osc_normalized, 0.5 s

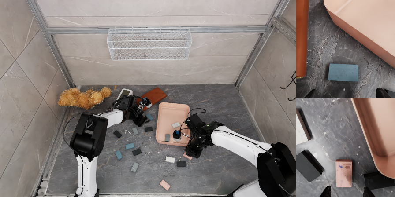R 238 -152 57, 9 15 -98, 86 -52 -1, 37. L 457 74 44, 36 -61 -70, -84 -54 3, 65. Camera -122 55 885, 65 0 -76, -1 -100 -1

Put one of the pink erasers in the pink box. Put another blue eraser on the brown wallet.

[0.001, -0.002, -0.025, -0.003, 0.003, 0.004, 0.19, 0.002, 0.003, -0.057, -0.008, -0.001, -0.012, -0.41]
